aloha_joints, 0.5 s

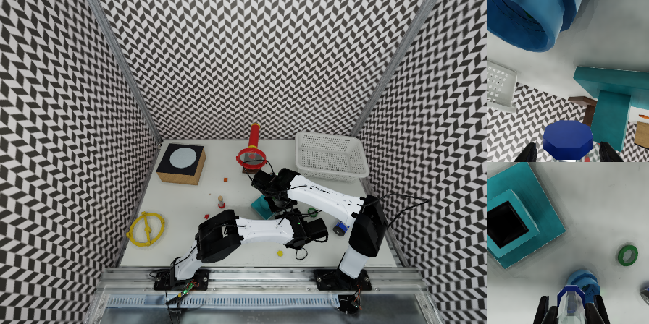R joints 51 102 87 -77 20 36, 248 -91 134, 24 -24 -94, 23 -93 29, 22. L joints -77 122 92 -44 -51 88, 231 -107 98, 78 0 -62, -24 92 -31, 51. Camera -118 68 881, 62 0 -79, 0 -100 0
[-1.341, 2.123, 1.610, -0.769, -0.887, 1.535, 0.55, 0.885, 1.777, 1.521, -1.338, 0.350, 0.625, 0.23]

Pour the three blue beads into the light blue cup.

[-1.341, 2.127, 1.616, -0.771, -0.883, 1.541, 0.00, 0.885, 1.776, 1.520, -1.337, 0.351, 0.623, 0.00]
